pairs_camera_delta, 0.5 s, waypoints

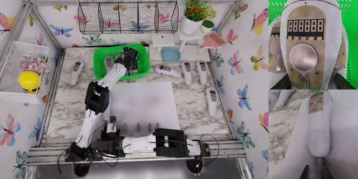R -158 206 840, -36 -46 81, 91 4 42, 20. L -39 -168 1003, -1 -18 98, 99 -12 -1, 69. Camera 894, 2 -44 -90

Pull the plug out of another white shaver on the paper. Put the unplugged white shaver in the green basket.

R: position x=+0 y=+0 z=+0 rotation rx=+0.0 ry=+0.2 rz=-0.5 grip=+1 | L: position x=-4 y=-11 z=-19 rotation rx=+1.6 ry=+0.2 rz=-0.4 grip=+1
